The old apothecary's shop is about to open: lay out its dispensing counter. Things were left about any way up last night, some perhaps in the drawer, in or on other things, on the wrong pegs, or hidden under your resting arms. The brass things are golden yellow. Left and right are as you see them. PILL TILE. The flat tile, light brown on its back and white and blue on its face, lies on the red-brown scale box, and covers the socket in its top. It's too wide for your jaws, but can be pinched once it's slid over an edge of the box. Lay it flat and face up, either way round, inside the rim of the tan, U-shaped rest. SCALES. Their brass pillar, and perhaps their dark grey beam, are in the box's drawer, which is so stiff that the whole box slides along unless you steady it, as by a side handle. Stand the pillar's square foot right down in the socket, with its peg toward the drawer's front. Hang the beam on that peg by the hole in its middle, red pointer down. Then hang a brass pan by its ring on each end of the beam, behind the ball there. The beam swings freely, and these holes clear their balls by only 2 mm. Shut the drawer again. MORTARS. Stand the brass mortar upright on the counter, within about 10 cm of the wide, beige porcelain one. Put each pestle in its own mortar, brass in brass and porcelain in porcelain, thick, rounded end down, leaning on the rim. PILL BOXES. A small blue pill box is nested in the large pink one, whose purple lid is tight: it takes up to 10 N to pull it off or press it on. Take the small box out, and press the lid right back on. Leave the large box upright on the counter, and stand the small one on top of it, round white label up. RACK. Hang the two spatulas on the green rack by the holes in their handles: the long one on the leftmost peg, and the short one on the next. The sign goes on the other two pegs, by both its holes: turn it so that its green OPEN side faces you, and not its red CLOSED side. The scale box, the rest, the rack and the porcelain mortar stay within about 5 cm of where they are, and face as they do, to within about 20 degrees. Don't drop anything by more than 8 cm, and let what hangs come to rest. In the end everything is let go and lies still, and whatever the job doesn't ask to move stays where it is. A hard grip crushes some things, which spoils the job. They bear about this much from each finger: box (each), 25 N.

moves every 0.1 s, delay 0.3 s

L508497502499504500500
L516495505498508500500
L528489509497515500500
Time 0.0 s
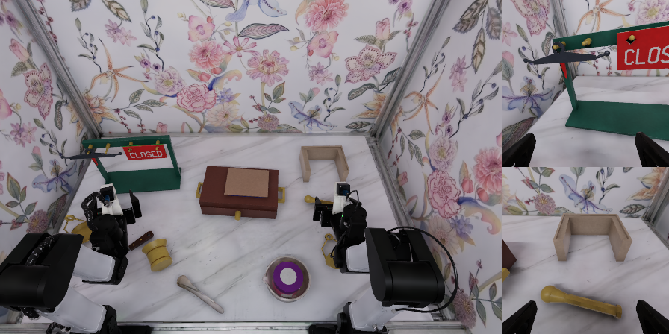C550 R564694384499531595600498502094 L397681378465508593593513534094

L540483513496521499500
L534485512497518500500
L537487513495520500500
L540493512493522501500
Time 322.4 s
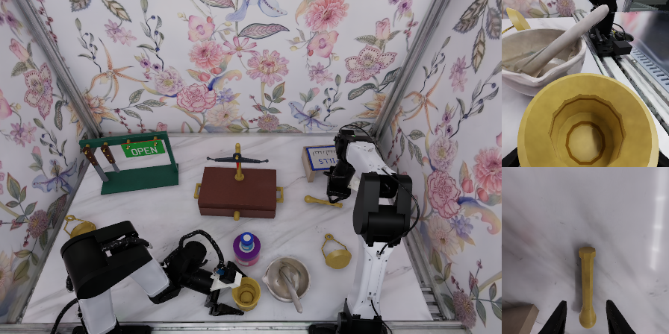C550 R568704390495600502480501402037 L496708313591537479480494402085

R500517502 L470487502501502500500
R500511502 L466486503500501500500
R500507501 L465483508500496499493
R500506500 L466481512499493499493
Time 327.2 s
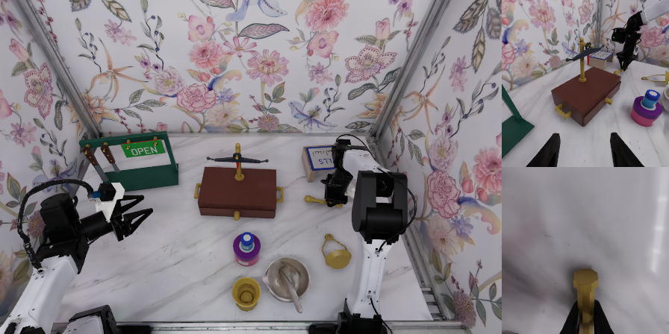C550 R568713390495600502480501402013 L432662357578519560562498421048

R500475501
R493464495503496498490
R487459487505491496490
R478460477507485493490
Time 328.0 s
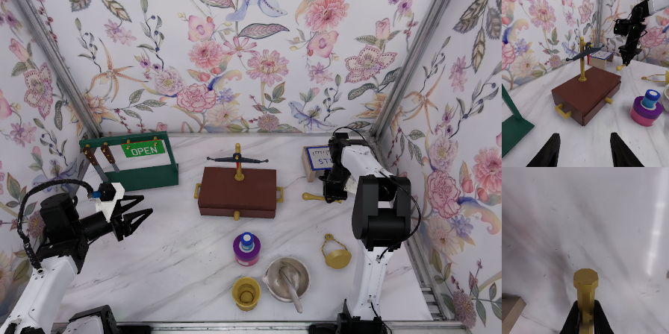C550 R563702386498600505490504401013 L432662357578519560562498421048

R489486487509487491490
R483479488511485491490
R482477488513484490490
R488484488511487492490
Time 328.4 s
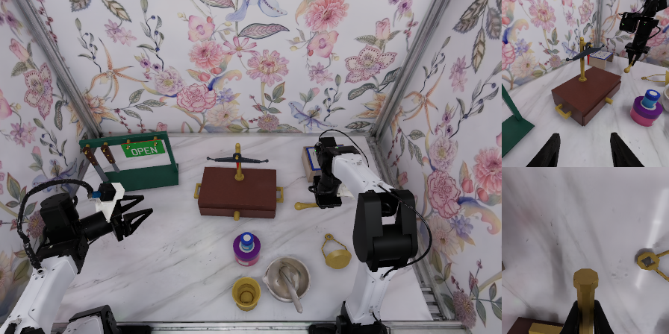C550 R556696377504599509508509401013 L432662357578519560562498421048

R484482486511485491490
R482481485512484490490
R488485489511488492490
R483483487512486492490
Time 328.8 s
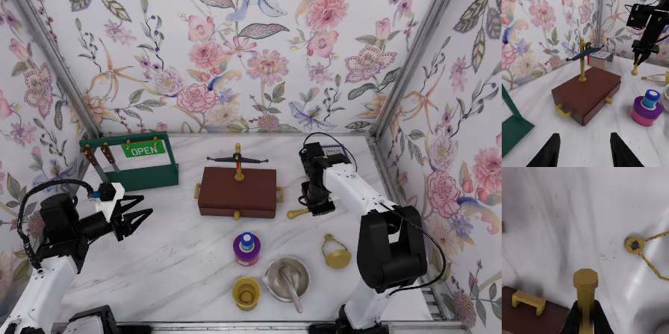C550 R549691371509598518526515404013 L432662357578519560562498421048

R482482486513485491490
R489487490511489492490
R484485488512487492490
R483485487513486491490
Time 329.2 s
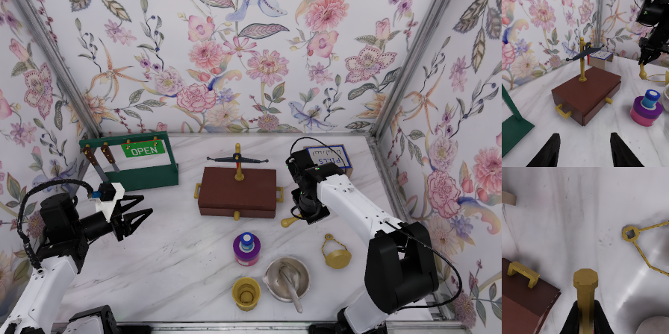C550 R542687365512596526542519411013 L432662357578519560562498421048

R478484481514482489490
R473482479515480489490
R476483479516481488490
R478485479516482488490
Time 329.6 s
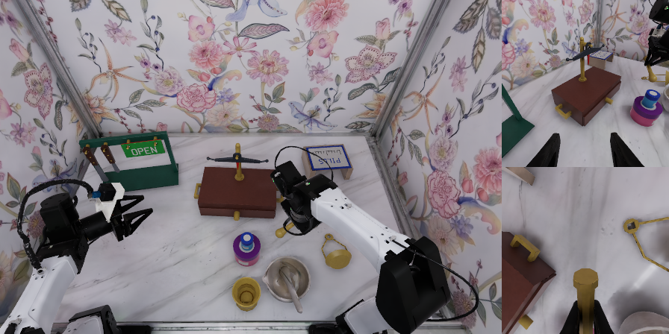C550 R536684360514593534556521420013 L432662357578519560562498421048

R479487479516482488490
R479487480516482488490
R479487481516482489490
R478488481516482489490
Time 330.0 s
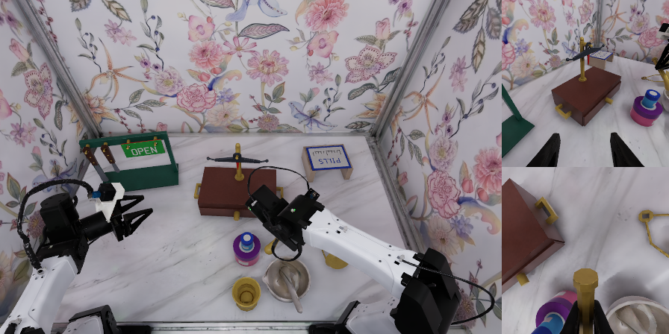C550 R524680350512587547577522440013 L432662357578519560562498421048

R478489481517483490490
R477489481517482490490
R476491481517482490490
R476492482517482489490
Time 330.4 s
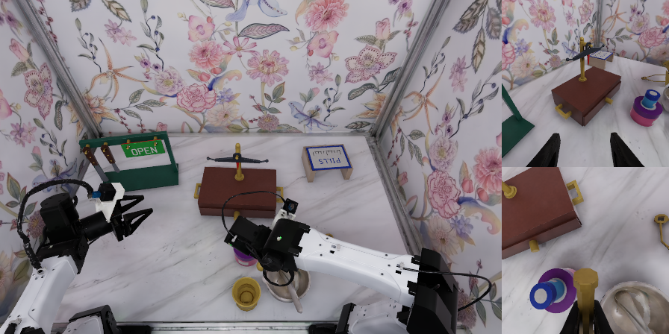C550 R514677340508581558591518463013 L432662357578519560562498421048

R476493483516483489490
R478492486515485491490
R481490491514489494490
R485493496513492496490
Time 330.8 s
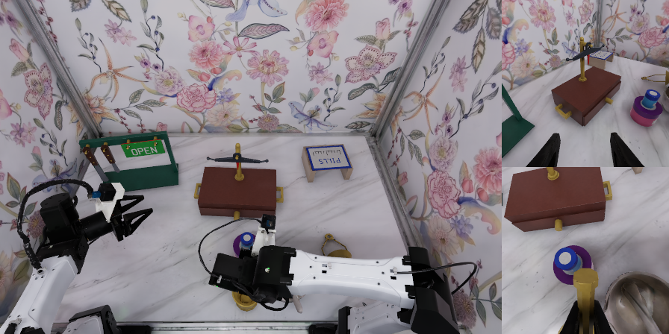C550 R504676329499572569599511491013 L432662357578519560562498421048

R486495498511494498490
R488498499510495500490
R490498501509496501490
R493500504508498502490
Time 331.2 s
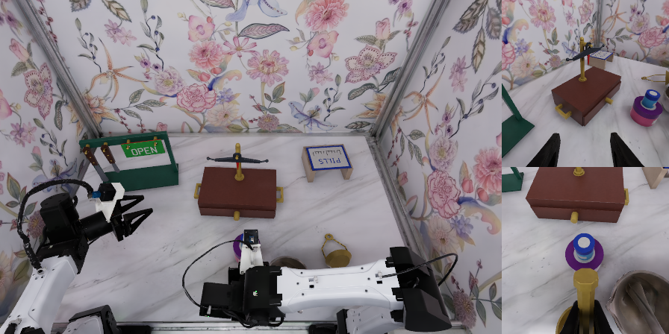C550 R498676324495568574600501506013 L432662357578519560562498421048

R497503505507500501490
R498506505506500501490
R498507505506501502490
R498507505506501502490
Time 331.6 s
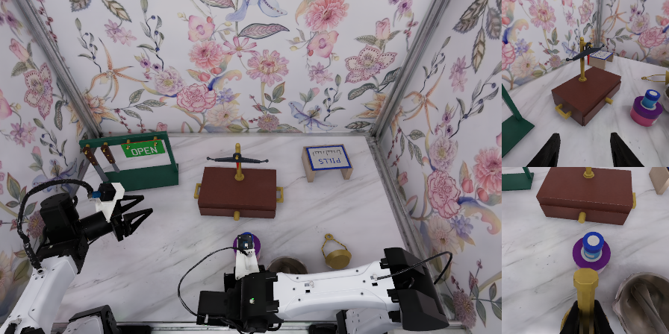C550 R496677322492566575599500510013 L432662357578519560562498421048

R498505505506501502490
R498502505506501502490
R498499505506501503490
R498498505506501502490
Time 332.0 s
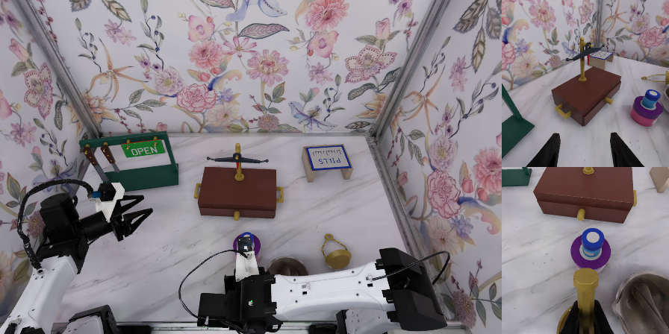C550 R496680322493566575599499511013 L432662357578519560562498421048

R499498505506501502490
R500498505506501502490
R500498504505500502490
R499497503504500502490
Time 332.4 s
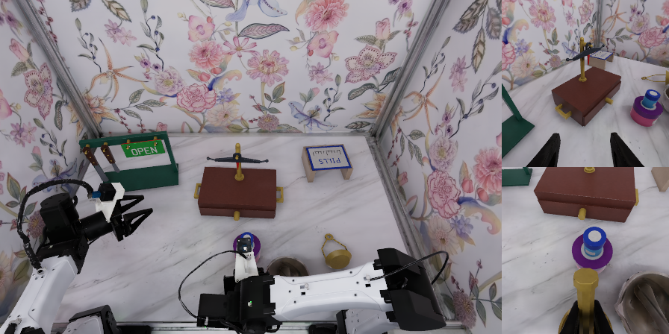C550 R496680322492565575599499511013 L432661357578519560562498421048

R499497502
R499497501
hold
hold
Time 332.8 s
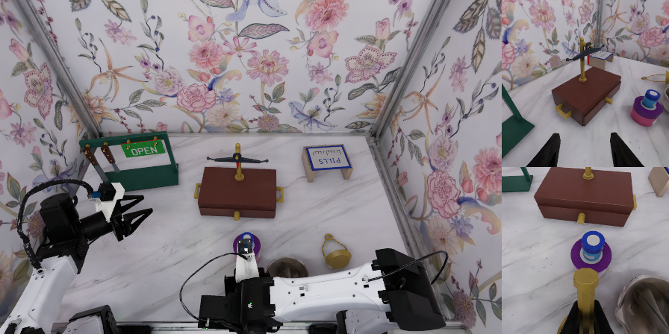C550 R496681324492562578599500510013 L432661357578519560562498421048

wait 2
R501507499
R500514498501500500490
R500519498
R498520498502500500490
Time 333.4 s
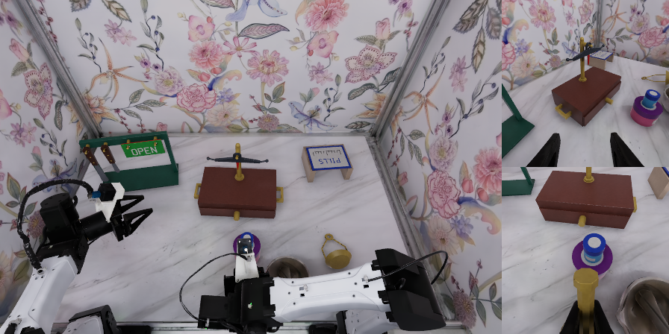C550 R496680324492561579599500510013 L432661357578519560562498421048

R497516500
R496515500
R496513500502502501490
R497513500
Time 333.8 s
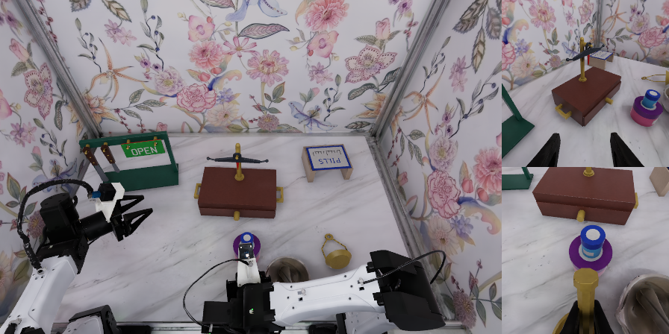C550 R497685323492560580599499511013 L432661357578519560562498421048

R498513500
R499509501
R499509501
R499511500
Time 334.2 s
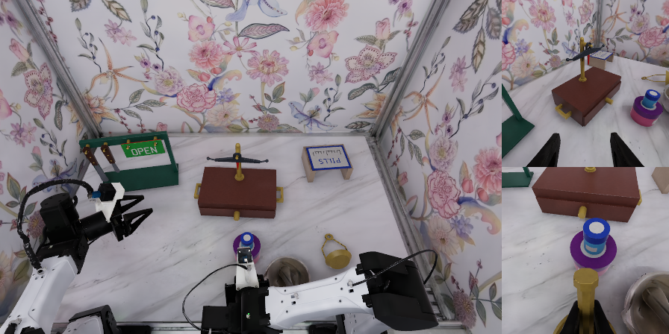C550 R496688323491559580599499511013 L432661357578519560562498421048

R500513500
R500511500
R499507500
R499504501
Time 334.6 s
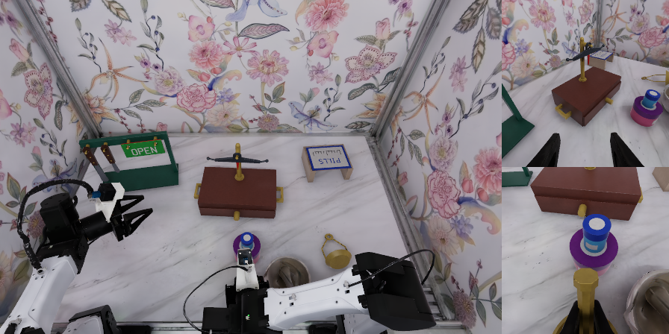C550 R496691323491558581599500511013 L432661357578519560562498421048

R499504501
R500504501501501500520
R500504500501501499520
R500504500500501499516
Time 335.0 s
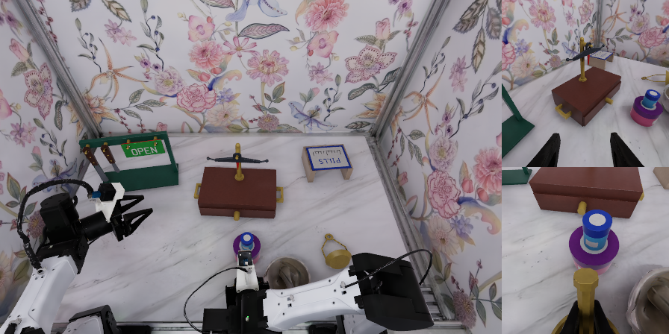C550 R496692323491558581599500511013 L432661357578519560562498421048

R500504500
hold
hold
hold
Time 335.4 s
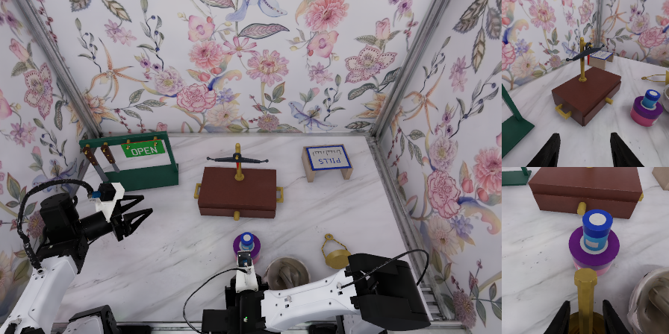C550 R496693323492557581599499510031 L432661357578519560562498421048

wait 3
R501494489
R502487479
R507479474497500500500
R514474475495501499500
R528478494489502497500
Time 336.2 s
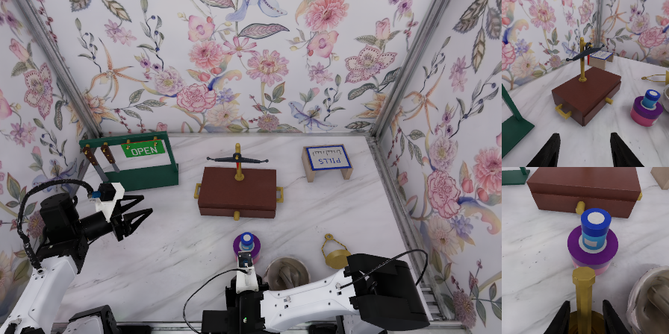C550 R496693323493558581600499510031 L432661357578519560562498421048

R537480510483502497500
R535485515483501498500
R536492517481499495500
R534499515479495492500
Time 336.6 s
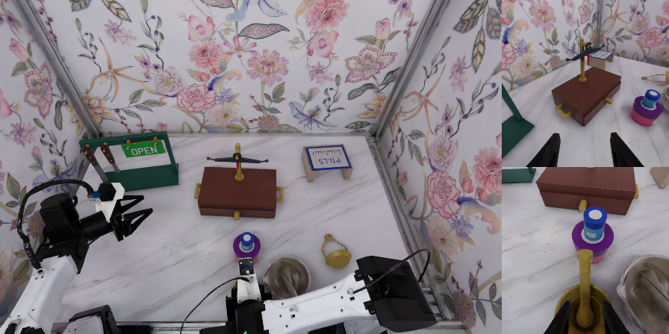C550 R498685316491562578599501511031 L432661357578519560562498421048

R528501512481494492500
R529500512480493494505
R528499511478491495505
R523499510480492496500
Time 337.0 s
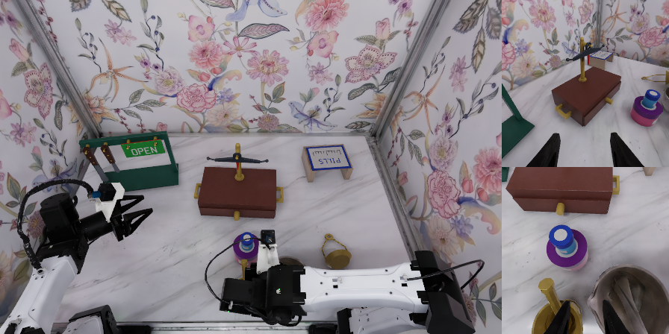C550 R509679325495573568600504503031 L432661357578519560562498421048

R521498510479491498500
R518497511478489500500
R515497510481490502500
R515500511481489503500
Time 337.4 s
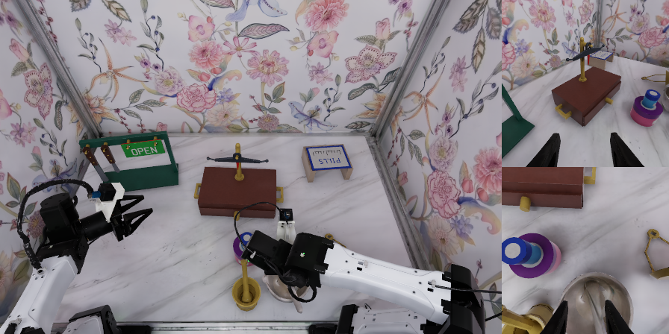C550 R520680332502584555600498499035 L432661357578519560562498421048

R515504511479488503500
R512504511482490503500
R512506513482490504505
R512508513482489504505
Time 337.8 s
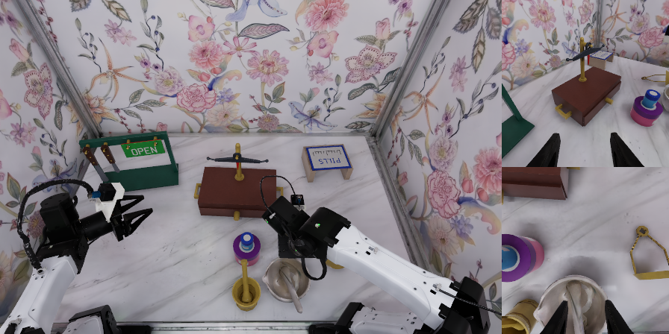C550 R529679337503592538600497501035 L432661357578519560562498421048

R512507514484491505500
R514510515484492505500
R514512516484491505500
R513512515485492505500
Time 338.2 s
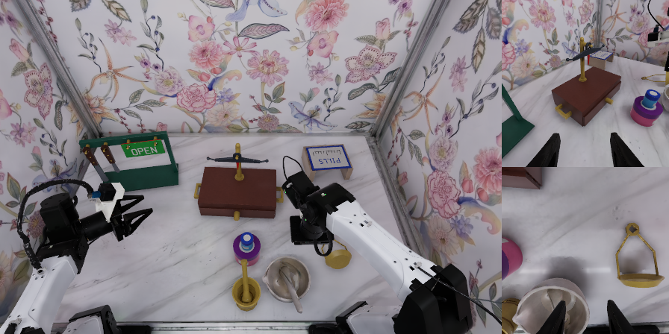C550 R539684344505599516600495501039 L432661357578519560562498421048

R516515516485493505500
R516516516484493505500
R516516516485495505500
R516516515485495505500
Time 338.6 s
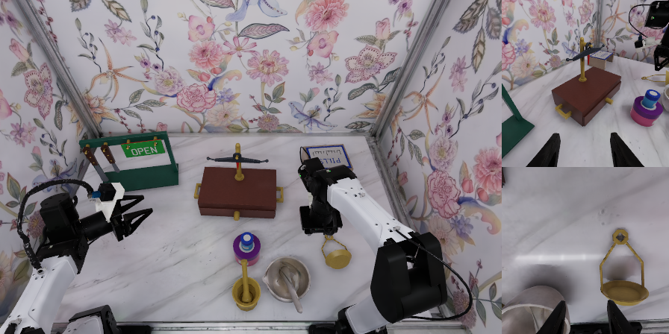C550 R546689350505600499600495503039 L432661357578519560562498421048

R513513511487495505500
R511510509488496505500
R508508506489496505500
R505504501491496504500
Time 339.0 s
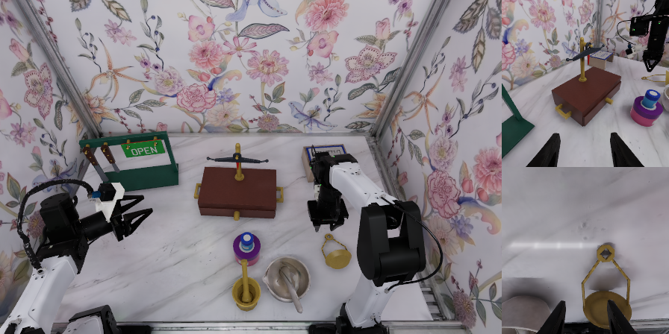C550 R553696356505599485600495505039 L432661357578519560562498421048

R503502500492497504505
R503501498493498504505
R503502499493498504500
R503502498493498504500
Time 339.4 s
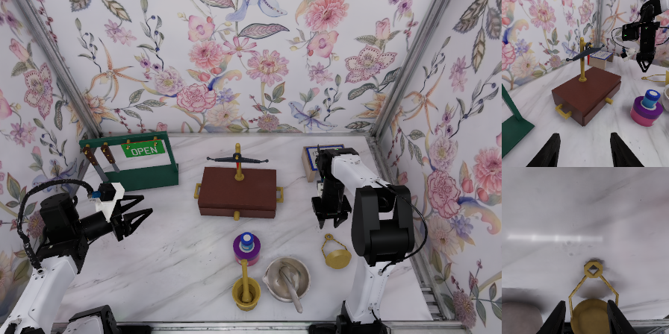C550 R558700361505597475600496507040 L432661357578519560562498421048

R502502498493498504500
R502501498493498503500
R502501498494499503500
R501499496495499503500
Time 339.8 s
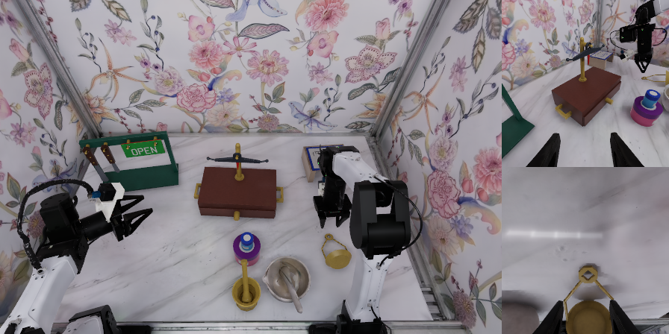C550 R560702363505596472600497507044 L432661357578519560562498421048

R499498494495499503500
R498497494496499503500
R497497494496499504500
R497497494496499504500
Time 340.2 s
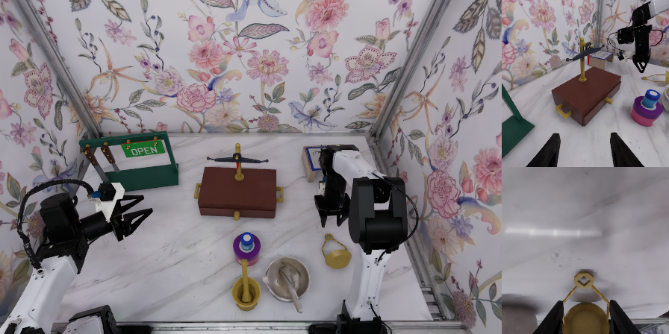C550 R561703364505595469600497507044 L432661357578519560562498421048

R497497494496499504500
R498498495497499503500
R497499496498499503500
R497499498
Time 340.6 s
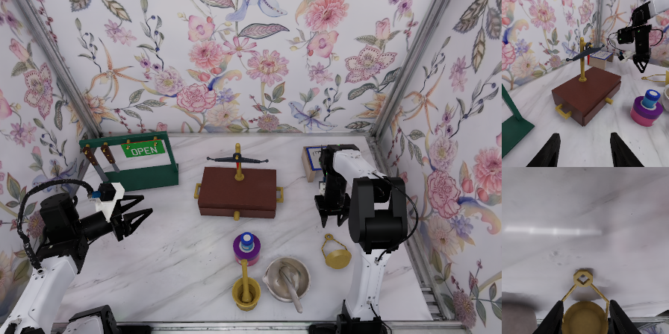C550 R561703364505594467600497508044 L432661357578519560562498421048

R498500499
hold
hold
hold
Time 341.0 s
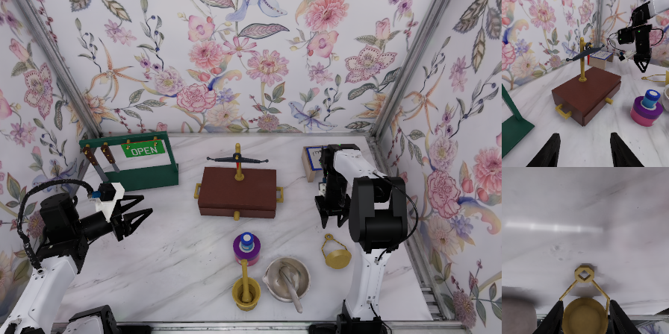C550 R561702363504594465600499509044 L432661357578519560562498421048

hold
R500509498
R500516496
R500517495
R500518495
R501516498
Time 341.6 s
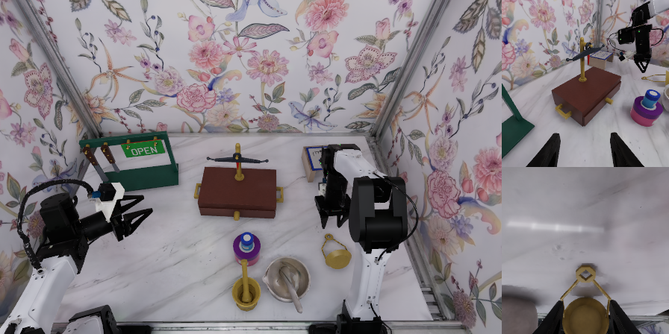C550 R561703362503594465600501509044 L432661357578519560562498421048

R501516498
R501514498
R500514499
R500513498
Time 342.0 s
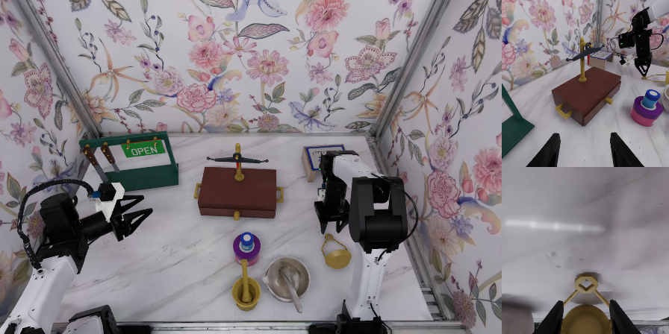C550 R561707360503593464600501509044 L432661357578519560562498421048

R500513498
R500512498
R500509499
R500507500
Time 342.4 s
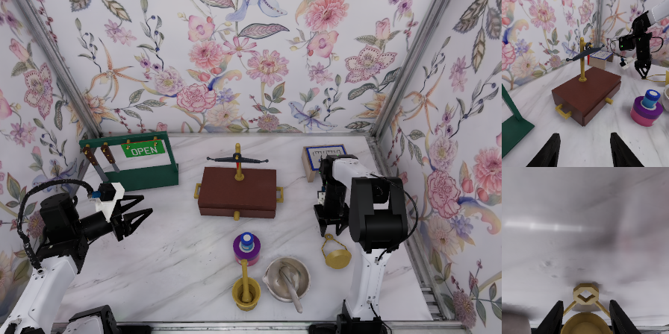C550 R561710359503593465600501509044 L432661357578519560562498421048

R500506499
R500505498
R500505498
R500505498
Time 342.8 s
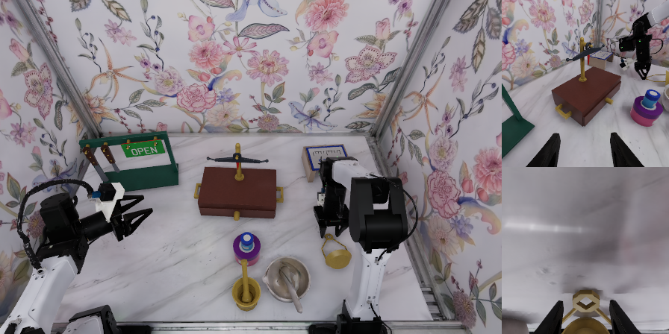C550 R561712359503594465600501509044 L432661357578519560562498421048

R500504498501501500460
R500502499501501500460
R500501500501501500477
R500500500501501500477
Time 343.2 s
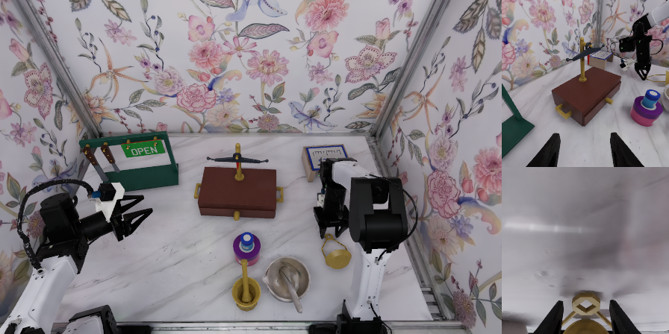C550 R561712359503594465600501509044 L432661357578519560562498421048

R500500500501501500477
hold
hold
hold
hold
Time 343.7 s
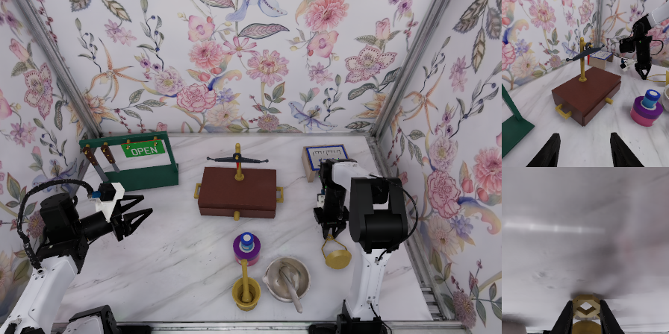C550 R561713359503594465600501509025 L432661357578519560562498421048

R500500502
R500500502
R500500502
R500500502
R500500502
R500500502
R500500502
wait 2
R500488502
R500476502
R497459504504501503490
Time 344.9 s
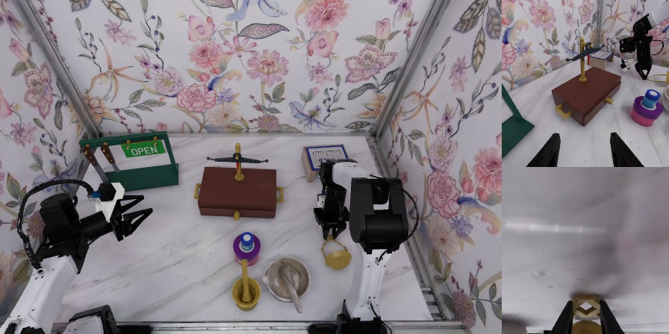C550 R561713358502594465600501508025 L432661357578519560562498421048

R495444505507502505490
R490434504511503509490
R487433502513504512490
R484437501514504515490
R482440502515503516490
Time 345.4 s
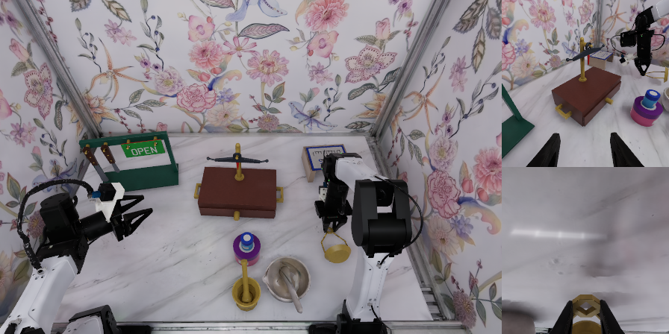C550 R560705363499596473600503506025 L432661357578519560562498421048

R481441505516502516490
R479440507518501517490
R479439508519500517490
R479438509520499517490
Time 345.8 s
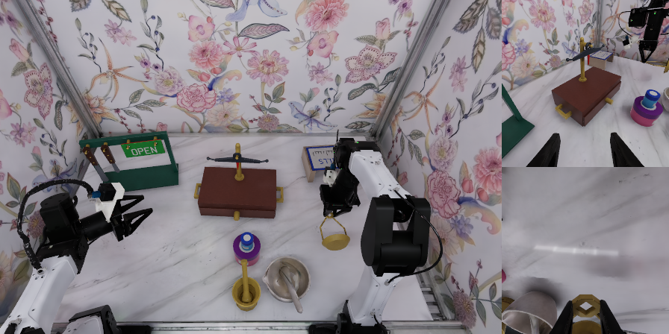C550 R557688366485599492599515502025 L432661357578519560562498421048

R479439511521497517490
R478441512522496517490
R478445512523495516490
R478447514525494516490
